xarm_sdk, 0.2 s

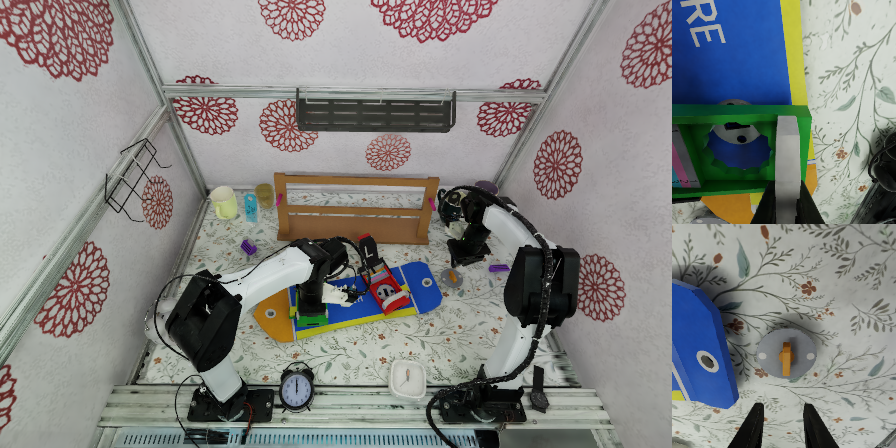R 359 -317 102, 0 0 -100, 19 -98 0, 28. L 210 116 95, -5 3 -100, -100 -8 5, 13. Camera -140 60 876, 64 -1 -77, 0 -100 1
right.set_servo_cartesian([358.8, -316.6, 101.7, 180.0, 0.1, 10.9])
right.set_gripper_position(258)
left.set_servo_cartesian([209.8, 116.3, 94.7, 177.2, 2.1, -85.7])
left.set_gripper_position(118)

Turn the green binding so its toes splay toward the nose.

right.set_gripper_position(271)
left.set_servo_cartesian([214.4, 112.3, 98.6, 180.3, -0.4, -90.1])
left.set_gripper_position(0)
